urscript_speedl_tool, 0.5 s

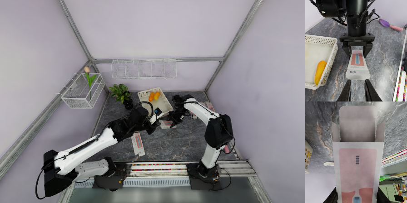R 121 655 319, -47 83 -29, 49 -3 -87, 48. L 31 534 271, 71 58 40, 49 -1 -87, 19. Camera 791, 0 77 64, 100 0 0

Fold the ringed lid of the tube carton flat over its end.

speedl(in_tool([0.000, 0.000, 0.000, 0.00, 0.00, 0.00]), a=5) # right
rq_move(151) # right
speedl(in_tool([-0.001, -0.002, 0.077, -0.03, -0.14, -0.01]), a=5) # left
rq_move(197) # left
